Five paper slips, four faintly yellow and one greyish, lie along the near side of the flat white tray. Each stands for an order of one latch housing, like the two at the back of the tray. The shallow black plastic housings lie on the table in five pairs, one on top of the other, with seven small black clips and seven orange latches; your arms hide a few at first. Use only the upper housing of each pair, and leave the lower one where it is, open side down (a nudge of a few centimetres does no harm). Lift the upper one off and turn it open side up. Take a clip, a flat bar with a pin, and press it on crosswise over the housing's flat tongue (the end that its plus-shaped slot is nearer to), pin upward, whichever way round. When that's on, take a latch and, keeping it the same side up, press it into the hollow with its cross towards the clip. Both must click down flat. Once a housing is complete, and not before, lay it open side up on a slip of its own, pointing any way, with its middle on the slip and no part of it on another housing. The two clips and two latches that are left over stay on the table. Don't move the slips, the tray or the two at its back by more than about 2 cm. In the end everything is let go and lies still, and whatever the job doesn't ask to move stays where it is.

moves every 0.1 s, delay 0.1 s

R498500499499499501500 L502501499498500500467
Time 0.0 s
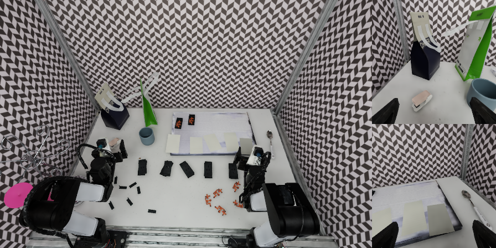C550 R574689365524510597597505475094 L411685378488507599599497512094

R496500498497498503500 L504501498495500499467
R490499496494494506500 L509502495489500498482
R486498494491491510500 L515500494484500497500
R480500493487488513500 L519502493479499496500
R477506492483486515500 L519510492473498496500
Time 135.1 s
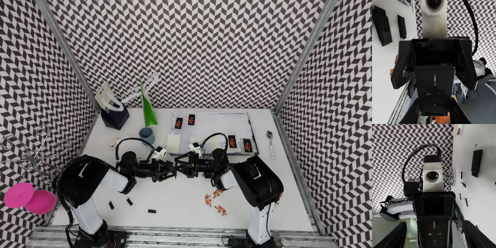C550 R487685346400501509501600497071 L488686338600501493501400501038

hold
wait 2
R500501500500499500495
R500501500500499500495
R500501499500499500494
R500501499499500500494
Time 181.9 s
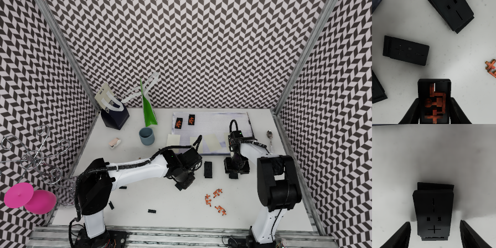C550 R557719350501600499600499496061 L497706339517597517571500429038

L490497535500486501500
L490499538500485501500
L491497543501483500500
L493495533501487500500
L493495533502487500500
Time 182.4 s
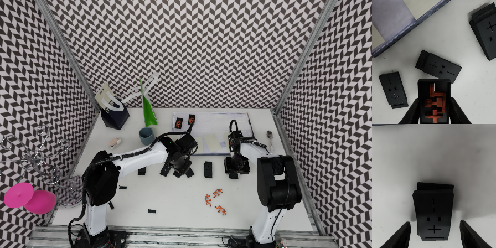C550 R557719350501600499600499496061 L493706354514597519583499444038

L492495535501486501500
L491496543501483501500
L491497533501486501500
L488497533501485501500
L488497533501485502500
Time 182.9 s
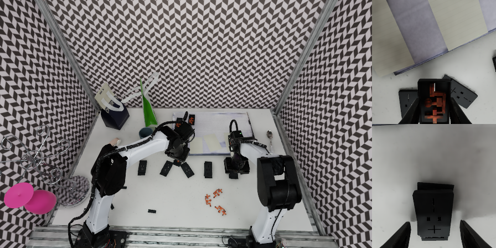C550 R557719350501600499600499496061 L490707368511597521591499458038

L491496542502483501500
L492497532501487501500
L487498532501486502500
L486498533500485503500
L489497533501486502500
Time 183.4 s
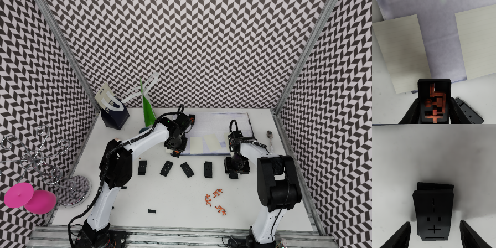C550 R557719350501600499600499496061 L488707382508597523596499473038

L488499531500486502500
L485500525499486503500
L489498517499490503500
L491504510499492503500
L491509504499494503500
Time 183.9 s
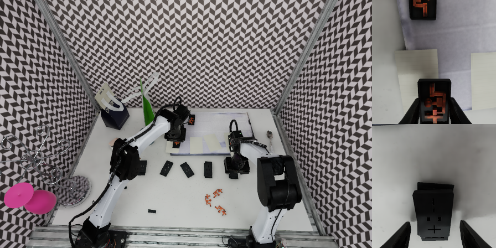C550 R557719350501600499600499496061 L487708394505597524599498487038

L494508504500495503500
L495509504501496502500
L495510504501497502500
L496510504502497502500
L496509504502497502500
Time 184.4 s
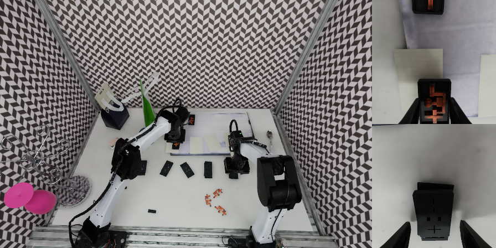C550 R557719350501600499600499496061 L486712394503597522599500489038

L497507505502497501500
L497506504502498501500
L497507504502498501500
L497507503502498501500
L497503504502498501500
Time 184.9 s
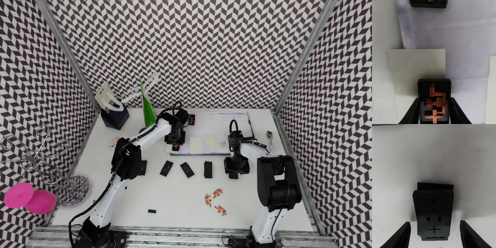C550 R557719350501600499600499496061 L485716394502598522599500490038

L498499505503498501500
L498497505503498501500
L497497504502498501500
L497497504502498501500
L497497503502498501500
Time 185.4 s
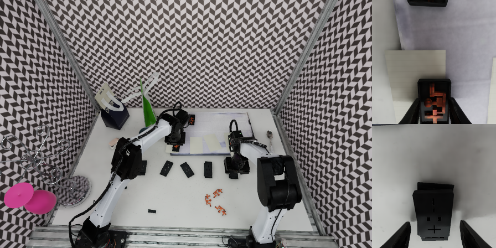C550 R557719350501600499600499496061 L486716394502597523599500490038

L497498503
L497498503
L498498502
L499498501
hold
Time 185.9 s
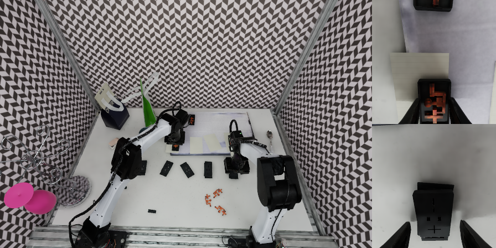C550 R557719350501600499600499496061 L485716395501597524600501491038

hold
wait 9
R500500500500500500495 L500499499500500500519
R500500500500500500495 L500499499500500500519
R500500500500500500494 L500499500500500500512
R500500500500500500494
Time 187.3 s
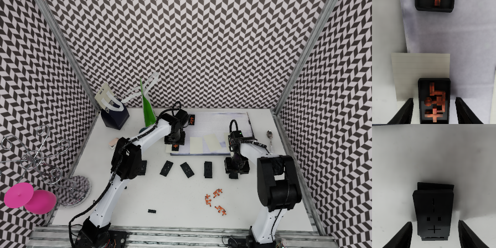C550 R557719350501600499600499496056 L485716395501597524600501492056

R500500500500500500494
R500500500500500500494
R500500500500500500494
R500500500500500500494
R500500501500500500494
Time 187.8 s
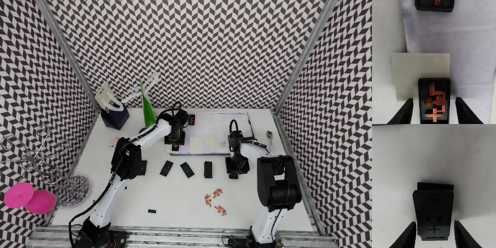C550 R557719350501600499600499496045 L485716395501597524600501492056

R500500500500500500494
R500500500500500500494
R500500500500500500494
R500500500500500500494
R500500500500500500495
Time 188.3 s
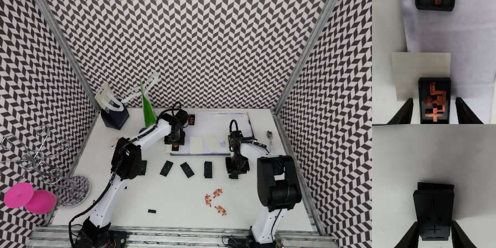C550 R557719350501600499600499496038 L484716395501597524600501492056

R500500500500500500495
R500496500500500500507 L500495500
R500492500 L500491500
R500481500 L501479501
R500470501 L501468501
R497460503502500502500 L500461499500500499500
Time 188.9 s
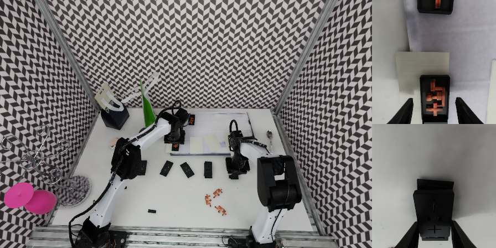C550 R557718349501600497600499496038 L485712395501597525600501492056

R495456502502500504500 L497466494497500499500
R487462496501500510500 L495479484494501496500
R479470492499500515500 L496491478492502491500
R470479489499500521500 L496501470490503485516
R464483490499500525500 L501492474494504477516
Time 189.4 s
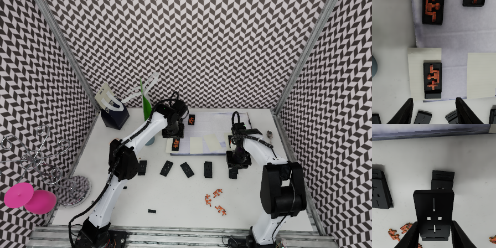C550 R553705350493600500600507496038 L484700392506597522600496491060

R461484492501500528500 L508482479498504470508
R459485491501500529500 L514478482500504466500
R458487491501501530500 L517481482500505465500
R457486493502501531500 L518485481500506466500
R456484495503501532500 L518486479499507466500
